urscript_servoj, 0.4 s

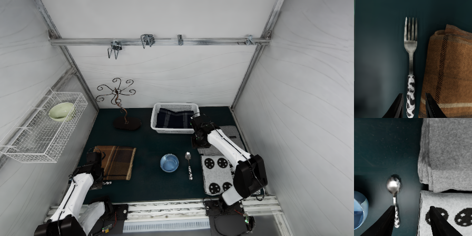R joints 23 89 73 -60 6 22, 306 -195 137, 26 -1 -97, 1 -100 1, 50. L joints 10 54 30 -55 -19 -85, 144 389 55, 11 34 -93, 98 11 16, 27. Camera -131 -36 899, 65 -4 -76, -4 -100 1
servoj([0.4052, 1.5553, 1.2782, -1.0558, 0.1124, 0.3785]) # right
rq_move(110) # right
servoj([0.1816, 0.9423, 0.5194, -0.9568, -0.3304, -1.4798]) # left
rq_move(177) # left

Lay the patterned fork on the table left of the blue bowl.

rq_move(108) # right
servoj([0.1739, 0.9761, 0.3854, -0.7735, -0.3341, -1.4681]) # left
rq_move(180) # left
